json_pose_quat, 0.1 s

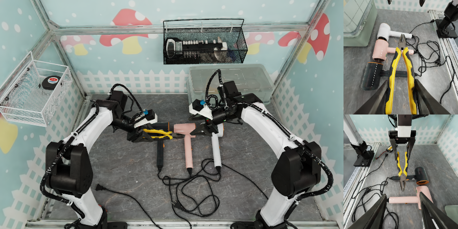R 333 -49 248, -2 84 -55, 100 1 -2, 60. L 334 124 189, 1 -75 -66, -100 -4 3, 50. Camera -121 32 893, 62 0 -78, 0 -100 0
{"right": {"position": [0.333, -0.049, 0.248], "rotation": [0.344, -0.620, -0.624, -0.328], "gripper": 0.060}, "left": {"position": [0.334, 0.124, 0.189], "rotation": [0.295, 0.661, -0.628, 0.285], "gripper": 0.050}}

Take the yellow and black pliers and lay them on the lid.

{"left": {"position": [0.331, 0.115, 0.210], "rotation": [0.313, 0.640, -0.628, 0.313], "gripper": 0.008}}
